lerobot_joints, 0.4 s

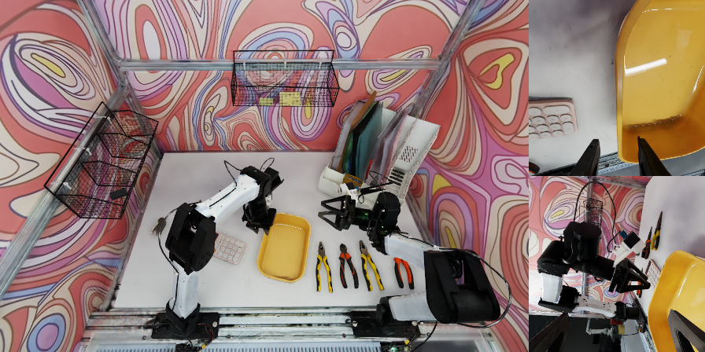R joints 3 82 29 44 -72 74, 293 -130 196, 27 96 -5, 12 -8 -99, 89. L joints -36 114 97 -79 11 -19, 268 69 102, -19 -10 -98, -25 -96 15, 32. Camera -120 59 885, 63 0 -78, -1 -100 -1
{"right_j1.pos": 3.2, "right_j2.pos": 81.6, "right_j3.pos": 28.6, "right_j4.pos": 43.7, "right_j5.pos": -71.7, "right_j6.pos": 73.6, "right_grip.pos": 99, "left_j1.pos": -36.3, "left_j2.pos": 114.1, "left_j3.pos": 97.0, "left_j4.pos": -79.0, "left_j5.pos": 11.0, "left_j6.pos": -19.3, "left_grip.pos": 35}

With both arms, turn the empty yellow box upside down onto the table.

{"right_j1.pos": 3.2, "right_j2.pos": 81.6, "right_j3.pos": 28.6, "right_j4.pos": 43.7, "right_j5.pos": -71.7, "right_j6.pos": 73.6, "right_grip.pos": 100, "left_j1.pos": -36.9, "left_j2.pos": 114.0, "left_j3.pos": 92.7, "left_j4.pos": -74.0, "left_j5.pos": 10.9, "left_j6.pos": -19.8, "left_grip.pos": 36}
